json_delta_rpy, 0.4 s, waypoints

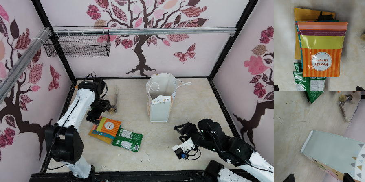R 165 -146 213, 55 53 -64, 46 45 77, 61. L 289 257 175, 0 1 -100, 95 -32 0, 93. Camera -129 63 884, 64 -1 -76, -2 -100 0

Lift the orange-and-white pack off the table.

{"right": {"position": {"x": 1.1, "y": 2.9, "z": 8.4}, "rotation": {"roll": 1.5, "pitch": -1.2, "yaw": 0.0}, "grip": 0.66}, "left": {"position": {"x": -0.7, "y": -0.1, "z": 0.3}, "rotation": {"roll": 0.1, "pitch": 0.2, "yaw": 0.1}, "grip": 1.00}}
